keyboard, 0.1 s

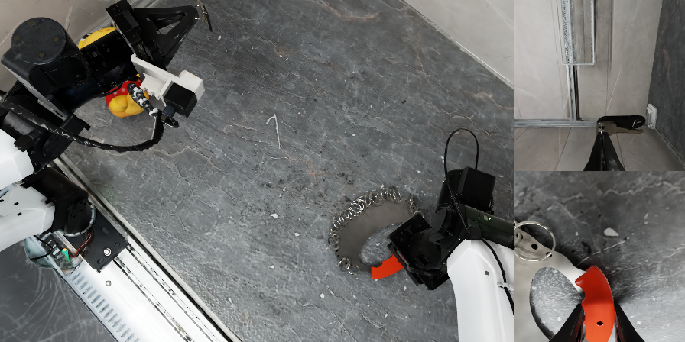R 257 734 44, -2 100 -3, 57 -1 -82, 28. L -93 482 342, 81 2 58, -1 100 -2, 2. Camera 750, 0 97 26, 100 0 0

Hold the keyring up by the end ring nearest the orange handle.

R> f2 w1 x28 L> x2
